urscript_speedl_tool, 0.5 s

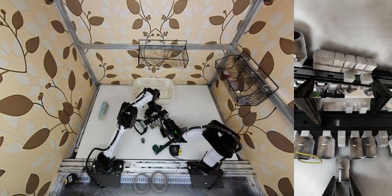R 108 875 401, -37 74 56, 84 2 54, 19. L 54 857 498, 21 95 -23, 68 3 73, 89. Camera 890, -1 78 62, 100 1 0

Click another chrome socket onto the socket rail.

speedl(in_tool([0.002, -0.001, 0.000, 0.00, 0.00, 0.00]), a=5) # right
rq_move(239) # right
speedl(in_tool([-0.001, 0.000, 0.000, 0.00, 0.00, 0.00]), a=5) # left
rq_move(7) # left
